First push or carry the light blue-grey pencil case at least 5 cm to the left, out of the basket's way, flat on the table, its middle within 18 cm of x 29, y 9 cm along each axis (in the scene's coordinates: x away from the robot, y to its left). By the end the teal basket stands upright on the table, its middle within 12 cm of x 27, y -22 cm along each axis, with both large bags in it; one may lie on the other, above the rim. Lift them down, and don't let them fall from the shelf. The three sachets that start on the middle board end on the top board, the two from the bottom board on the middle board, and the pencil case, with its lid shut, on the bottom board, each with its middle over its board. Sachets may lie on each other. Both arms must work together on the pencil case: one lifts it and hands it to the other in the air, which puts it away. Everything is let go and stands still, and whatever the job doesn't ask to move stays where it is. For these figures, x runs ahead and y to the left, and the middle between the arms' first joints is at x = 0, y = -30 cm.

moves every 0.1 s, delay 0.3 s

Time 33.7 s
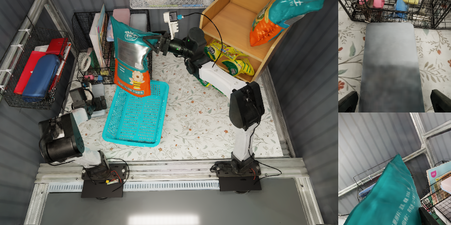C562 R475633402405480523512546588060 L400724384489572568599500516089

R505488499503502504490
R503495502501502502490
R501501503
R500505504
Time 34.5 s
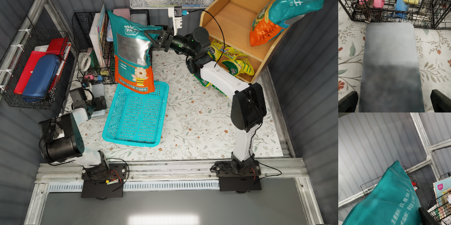C562 R477624400407471523508544590060 L400724384489572568599500516089

R499505502
R499505502
R499505502
R494520498500499495490
R489534495501499492490
R487551493501499491490
R485566491500498490490
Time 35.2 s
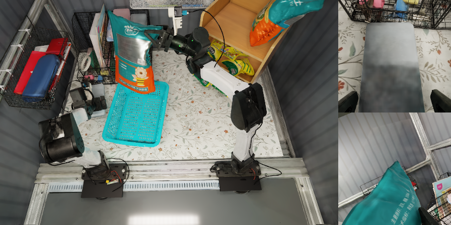C562 R477625400407471523509544589060 L400724384489572568599500516089

R489570491500497493490
R493564492502497496490
R497559494504497500490
R497562496505497501490
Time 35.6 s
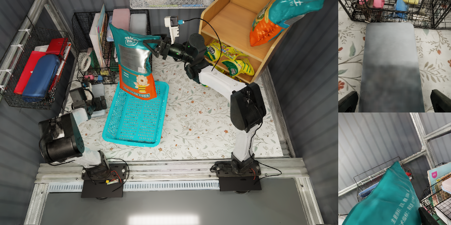C562 R475638400405479525513545588060 L400724384489572568599500516089

R495564497504497501490
R495566498502497499490
R496558497502497499490
R497547495502497500490
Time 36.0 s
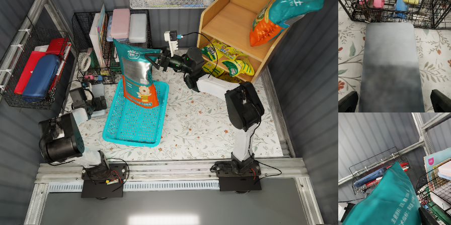C562 R475655398405479524514543589060 L400724384489572568599500516089

R498540494503497500490
R499539494503497500490
R498542494501497499490
R498547494500497499490
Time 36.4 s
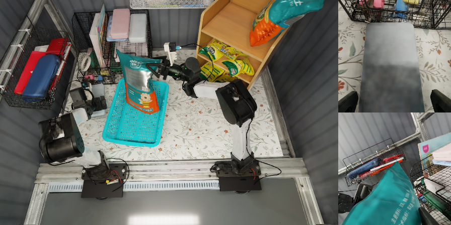C562 R474666399405480525514543589060 L400724384489572568599500516089

R498543494499497498490
R498536494499497498490
R498529493499496497531
R498529494498496497531
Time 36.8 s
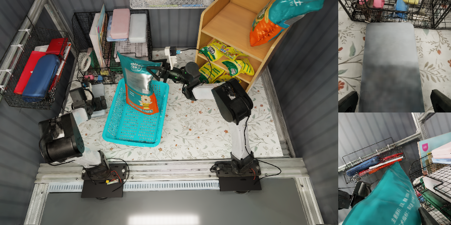C562 R474672399406478524514541590060 L400724384489572568599500516089

R497533494497496495521
R494546495493495491500
R492551496491494489500
R492551496491495489500
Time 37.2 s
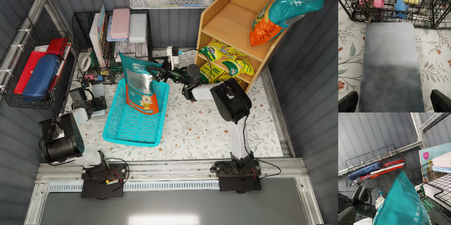C562 R476667398408470525513536592089 L400724384489572568599500516089

R492549497491495489500
R491543495491494490500
R491532495492494492500
R494515496495496496500
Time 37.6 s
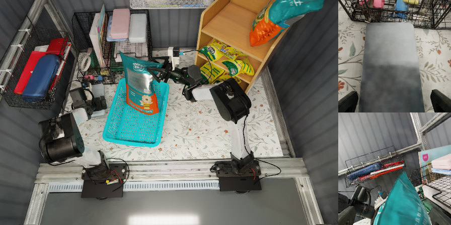C562 R476669399408470525514535592089 L400724384489572568599500516089

R496500496
R497496497
R498495497
R498495497
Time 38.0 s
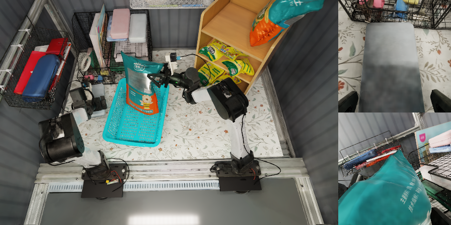C562 R475680398405479523513542590090 L400724384489572568599500516089

R498495498
R498494498
R498494498
R499494498
R499495499
R500495499
R500495500
R514494497501500498500
R528494493502501496500
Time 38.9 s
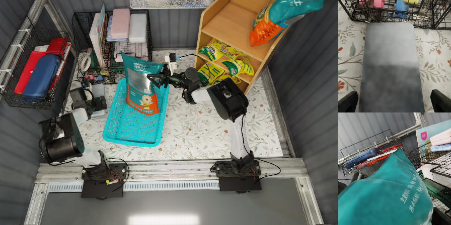C562 R474680397405480522512542590090 L400724384489572568599500516089

R543494490503501494500
R553492493505502493500
R557485497506506495500
R559478499507510496500
R561466499504518499500
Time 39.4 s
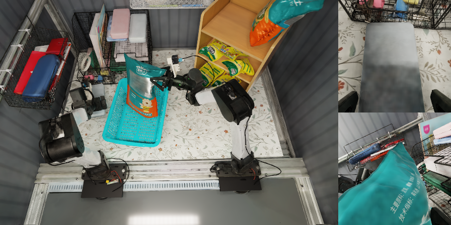C562 R481681392403487519511545588090 L400724384489572568599500516089

R563461499501525501500
R565456501499531503500
R566454505497536504500
R568457510494539505500
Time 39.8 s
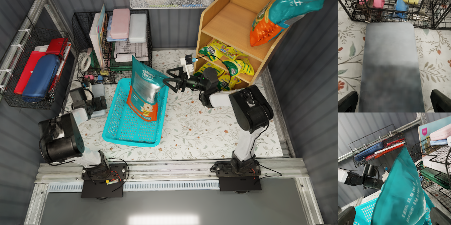C562 R497672385404489524517544588090 L400724384489572568599500516089

R570462512490540505500
R572467514488540505500
R573472514486540505500
R576477515485539505500
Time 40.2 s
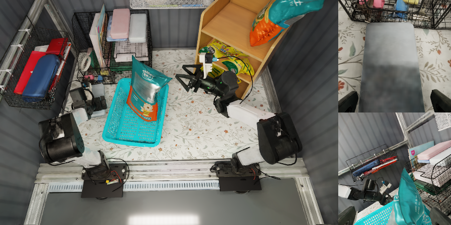C562 R510655379412484544534543584090 L400724384489572568599500516089

R577476516486538506500
R580471516488536507500
R581469514490534507500
R582471512492532507492
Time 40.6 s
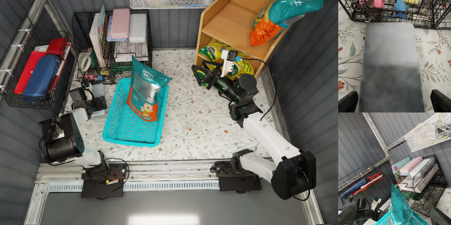C562 R527642376429484569553552567090 L400724384489572568599500516089

R582472511493530508492
R581473509495527508492
R580470507496525509500
R577468504498523509494
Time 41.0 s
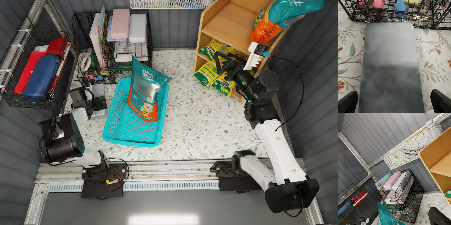C562 R551630378454487588566561544083 L400724384489572568599500516089

R575467503498521509500
R574467503499520508494
R574469504498520508500
R574470503498520508494
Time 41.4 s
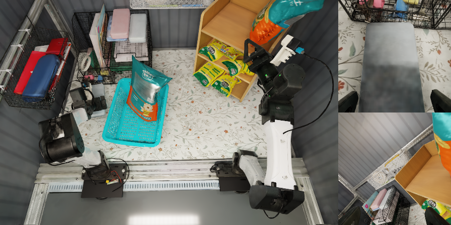C562 R573619378477486596569568527076 L400724384489572568599500516089

R574468501499520508495
R575470506500522509494
R575471509501524509500
R556480507501520506500
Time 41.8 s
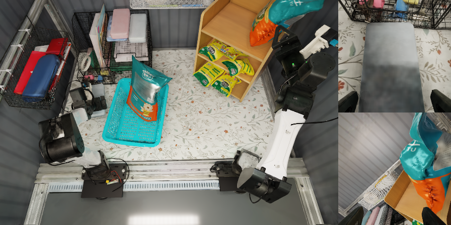C562 R595611381495488599566574512068 L400724384489572568599500516089

R541490501501516504500
R529496495502513501500
R524493493503512499500
R524492493503512499500
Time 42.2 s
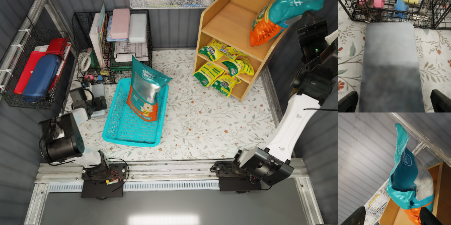C562 R607605385506490599561579505065 L400724384489572568599500516089

R523492493503511498500
R519492494503509498500
R512492496503506498500
R506493498502503498500
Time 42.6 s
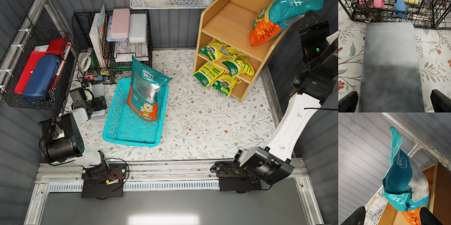C562 R610605384511491599560580501065 L400724384489572568599500516089

R502494499
R501496500
hold
R500502502
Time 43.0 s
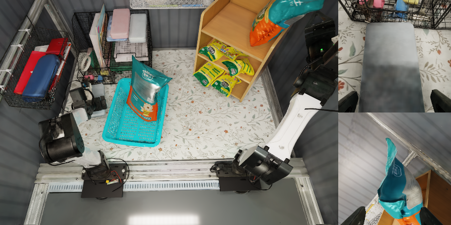C562 R613604383517489598560580499065 L400724384489572568599500516089

R500503501
R499502501
hold
hold
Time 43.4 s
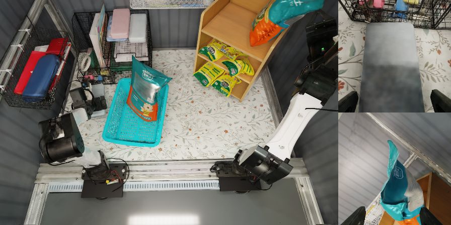C562 R613603383517488598561579500065 L400724384489572568599500516089

hold
hold
hold
hold
R500500512500501500500
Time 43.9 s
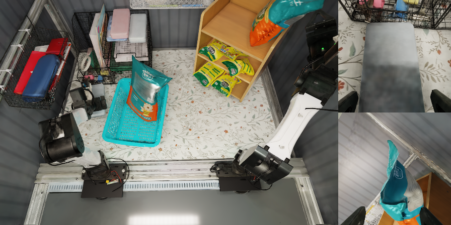C562 R614603383517488598561579499065 L400724384489572568599500516089

R501499523
R502497532500502500500
R503494534501503500500
R505491528502504499500
R505489522502504499500
R506488519503504499500
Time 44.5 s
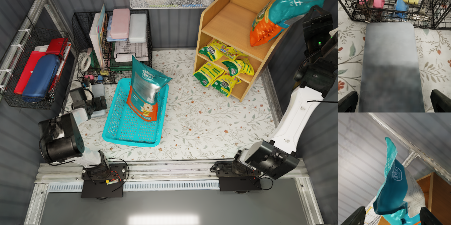C562 R614605393516490598560580498065 L400724384489572568599500516089

R505489519502503499500
R504491521
R505492522
R503495515
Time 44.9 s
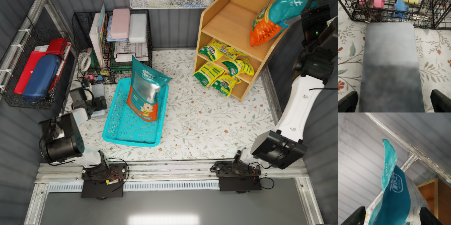C562 R615603400518490598561579497065 L400724384489572568599500516089

R501497507
R499497502
R498497501
R498497501501500500476
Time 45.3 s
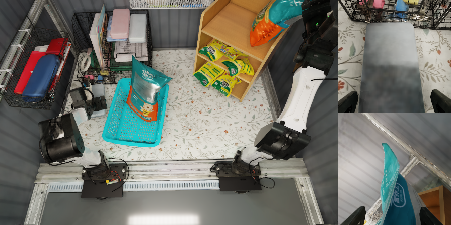C562 R617601405519489598561579497065 L400724384489572568599500516089

R497498501501500500476
R498499502501500500466
R499500501500500500479
R501502501499500501467
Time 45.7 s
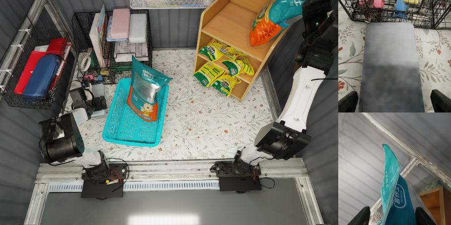C562 R617601405520489597561579497042 L400724384489572568599500516089

R501502500499500500473
R501502501499500499475
R501502501499500499476
R501502500499500498476
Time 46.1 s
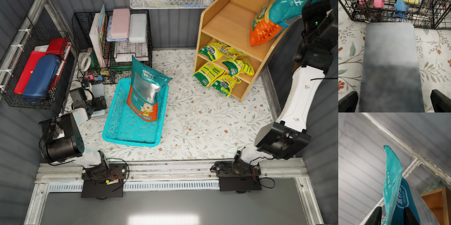C562 R616600406520488597560580498025 L400724384489572568599500516089

hold
hold
R499502501
R499502501
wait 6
R498491498502500500490
R497479495505499502490
R495468492507499503490
R494458488510499505490
R489448482514499506490
R485439476517499506490
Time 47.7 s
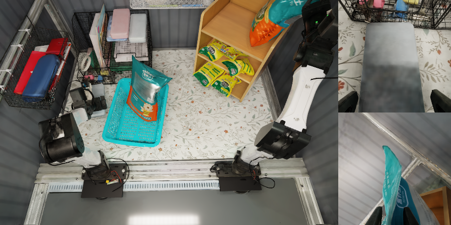C562 R616600406519489598560580497025 L400724384489572568599500516089

R469437465518497506490
R455434456519496507490
R438435444519494507490
R424435434518492508490
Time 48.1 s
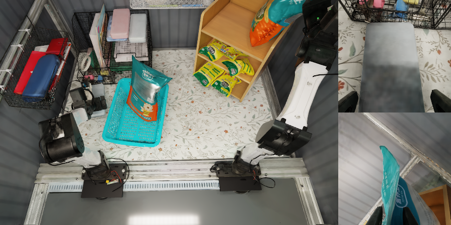C562 R615599407519493598560580494024 L400724384489572568599500516089

R418437428518489509490
R423438427519490510490
R431440430520488512490
R439441434520488514490
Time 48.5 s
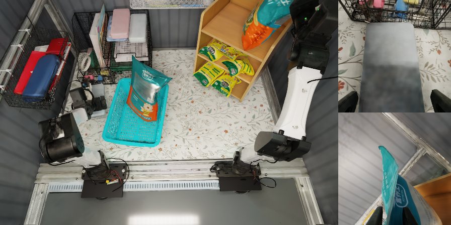C562 R599596401515496599562579494023 L400724384489572568599500516089

R443441438521484516490
R445440440521480518490
R445440442520475520490
R446434441521473523490
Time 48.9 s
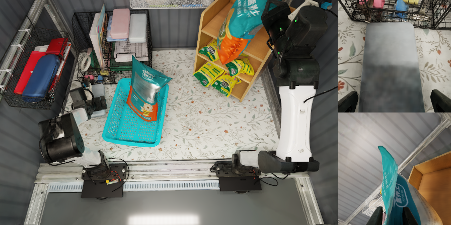C562 R569594388494499600565576504023 L400724384489572568599500516089

R446425440523472526490
R445418439524472529490
R446415442524474531490
R448415448522476533490
